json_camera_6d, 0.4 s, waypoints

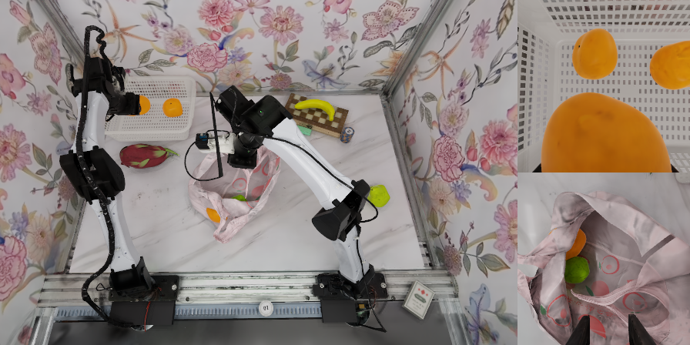R -61 -35 780, -31 32 90, 5 -93 35, 30. L -448 -220 1001, -5 -1 100, 100 -2 5, 68. Camera 931, -1 -46 -89
{"right": {"position": [-0.061, -0.035, 0.780], "rotation": [-0.950, -0.153, -0.273, 0.050, -0.935, 0.351], "gripper": 0.030}, "left": {"position": [-0.448, -0.220, 1.001], "rotation": [-0.015, -1.000, -0.014, 0.999, -0.016, 0.051], "gripper": 0.068}}

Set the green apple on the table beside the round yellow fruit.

{"right": {"position": [-0.063, -0.034, 0.781], "rotation": [-0.950, -0.155, -0.272, 0.050, -0.932, 0.358], "gripper": 0.030}, "left": {"position": [-0.445, -0.196, 1.069], "rotation": [-0.018, -0.998, 0.055, 1.000, -0.017, 0.005], "gripper": 0.063}}
